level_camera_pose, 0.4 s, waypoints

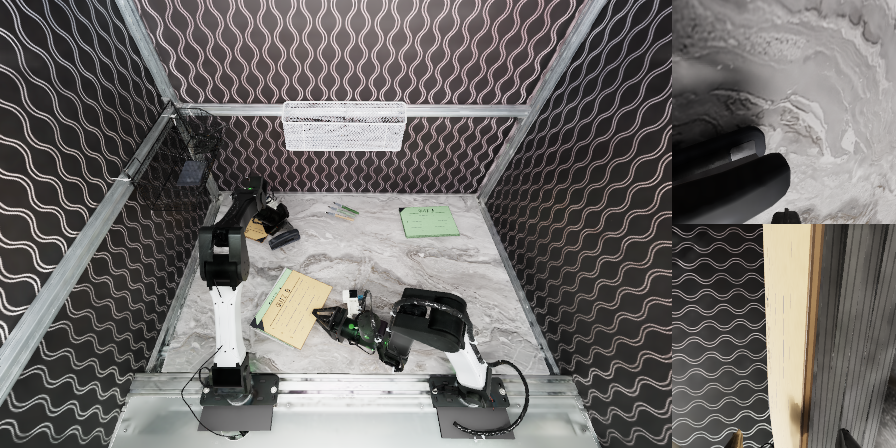R -49 819 305, -89 16 43, 14 99 -7, 44. L -163 801 629, 52 82 23, 74 -56 36, 0. Camera 879, 0 78 63, 100 0 0
R488705326411516543514599493044 L459700407552582523574444536000

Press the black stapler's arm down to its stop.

R488706326411516543515599493046 L459700407552582523574443537000
